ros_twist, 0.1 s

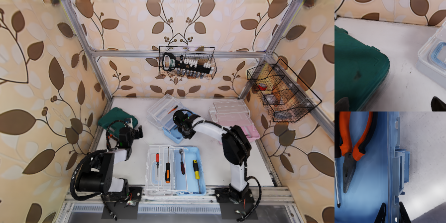R 356 -61 60, 33 -6 -94, -63 -75 -17, 10. L 374 292 95, 91 -1 -41, 3 -100 9, 93. Camera -130 60 882, 64 1 -77, 1 -100 0

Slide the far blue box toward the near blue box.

right_twist: {linear: {x: -0.013, y: -0.006, z: -0.014}, angular: {x: -0.03, y: 0.06, z: 0.01}}
right_gripper: {position: 0.040}
left_twist: {linear: {x: 0.000, y: 0.000, z: 0.000}, angular: {x: 0.00, y: 0.00, z: 0.00}}
left_gripper: {position: 0.093}
